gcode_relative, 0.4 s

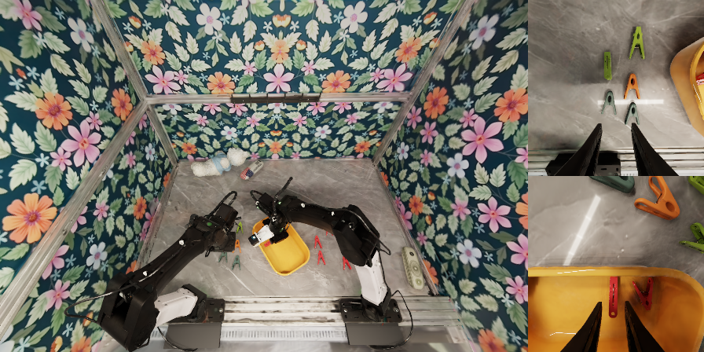R 252 37 49, -8 21 -98, 86 52 4, 30. L 203 215 103, 19 -1 -98, -2 -100 0, 37. Camera -109 54 904, 63 1 -77, 0 -100 -1

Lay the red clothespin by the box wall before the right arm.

T1 G91 G1 X-0.8 Y0.2 Z-18.8 A-1.7 B1.5 C-0.8 S28.6
T2 G91 G1 X0.0 Y0.0 Z0.0 A0.0 B0.0 C0.0 S37.9
